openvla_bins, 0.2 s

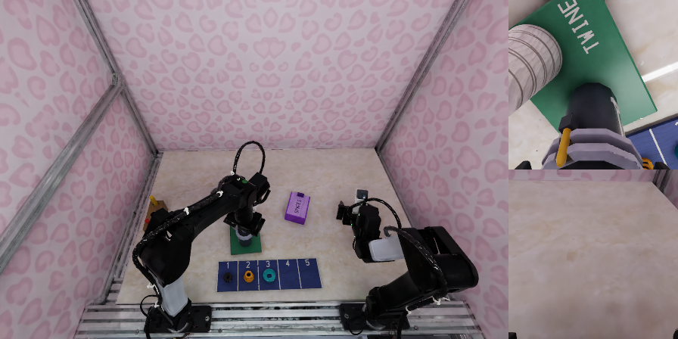R 392 139 926, 19 -45 87, 98 6 -18, 92. L -32 208 830, 1 64 77, 91 32 -28, 76. Camera 884, -1 -64 -77

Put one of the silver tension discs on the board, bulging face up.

128 128 128 128 128 128 255 128 128 128 128 128 128 212
